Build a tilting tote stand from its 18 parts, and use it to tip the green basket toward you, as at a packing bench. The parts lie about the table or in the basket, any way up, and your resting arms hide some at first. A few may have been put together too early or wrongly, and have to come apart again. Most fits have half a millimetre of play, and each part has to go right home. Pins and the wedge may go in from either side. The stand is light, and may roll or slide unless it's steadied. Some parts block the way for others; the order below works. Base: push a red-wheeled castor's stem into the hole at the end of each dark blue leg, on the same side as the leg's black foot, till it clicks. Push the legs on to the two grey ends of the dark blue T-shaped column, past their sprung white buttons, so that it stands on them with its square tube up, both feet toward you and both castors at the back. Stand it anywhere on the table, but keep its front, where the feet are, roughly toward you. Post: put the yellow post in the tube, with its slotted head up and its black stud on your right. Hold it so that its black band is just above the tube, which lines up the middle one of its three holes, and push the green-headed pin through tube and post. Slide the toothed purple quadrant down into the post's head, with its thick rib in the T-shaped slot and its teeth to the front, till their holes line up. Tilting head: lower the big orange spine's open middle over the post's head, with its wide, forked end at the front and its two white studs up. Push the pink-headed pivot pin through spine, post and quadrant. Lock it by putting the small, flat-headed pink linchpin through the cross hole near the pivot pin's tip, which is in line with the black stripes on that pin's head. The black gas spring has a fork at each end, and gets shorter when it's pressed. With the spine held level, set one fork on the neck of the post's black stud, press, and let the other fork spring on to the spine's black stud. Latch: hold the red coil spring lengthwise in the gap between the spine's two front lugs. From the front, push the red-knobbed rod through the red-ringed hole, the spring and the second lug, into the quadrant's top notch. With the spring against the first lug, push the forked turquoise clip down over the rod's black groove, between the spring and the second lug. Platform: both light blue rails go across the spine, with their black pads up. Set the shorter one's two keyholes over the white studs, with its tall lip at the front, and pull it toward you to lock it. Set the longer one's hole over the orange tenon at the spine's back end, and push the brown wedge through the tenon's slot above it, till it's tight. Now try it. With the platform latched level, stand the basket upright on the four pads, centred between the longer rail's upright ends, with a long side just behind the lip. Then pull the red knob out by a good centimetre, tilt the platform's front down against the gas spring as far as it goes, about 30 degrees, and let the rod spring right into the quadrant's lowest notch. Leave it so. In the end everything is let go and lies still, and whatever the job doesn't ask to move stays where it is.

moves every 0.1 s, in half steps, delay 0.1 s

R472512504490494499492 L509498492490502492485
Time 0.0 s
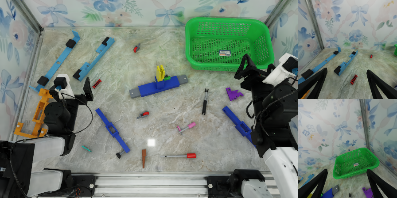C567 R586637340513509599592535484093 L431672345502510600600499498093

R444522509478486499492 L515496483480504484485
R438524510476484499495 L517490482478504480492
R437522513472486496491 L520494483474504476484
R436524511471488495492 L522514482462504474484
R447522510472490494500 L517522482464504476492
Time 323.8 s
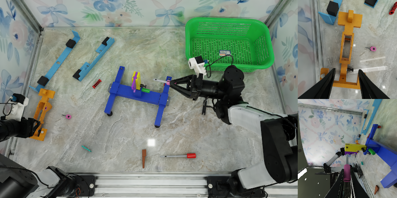C567 R519658331402503519505599509014 L387694309510588546599497483055

L495486510508500505500
L497494507
L498496504
hold
hold
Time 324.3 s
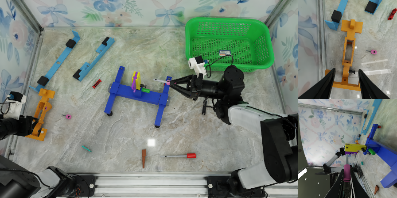C567 R519658331402503519505599509014 L386692311508586550599500484055

hold
L504522507
L506538513
L504546514
L501546516499500498500
L495540515
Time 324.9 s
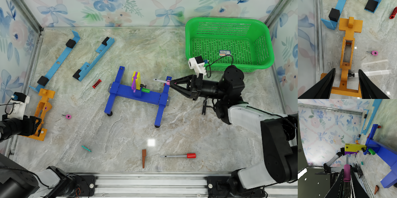C567 R519658331402503519505599509014 L387696312509586551599500484055

L494536513
L497532511
L498526508
L500524507
L500526507
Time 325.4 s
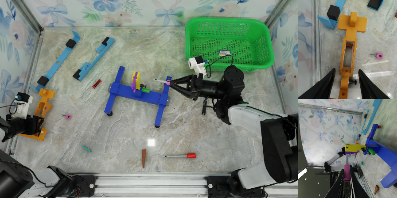C567 R519658331402503519505599509014 L387700315508585552599500484055

L500530507
L501532506
L500526504
L498520501
L498516497
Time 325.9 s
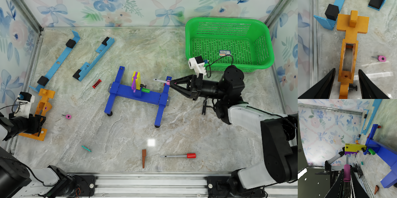C567 R519658331402503519505599509014 L387702316509585552599500483055

L500516496
L500516496
L500516496
L501514494
L500510496
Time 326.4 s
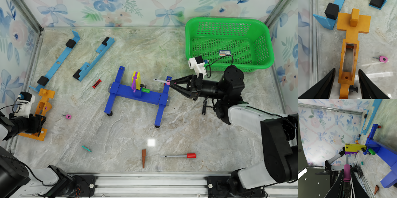C567 R519658331402503519505599509014 L387704316509585551599499484055

L498504497
hold
hold
hold
hold
L500500500501500502460
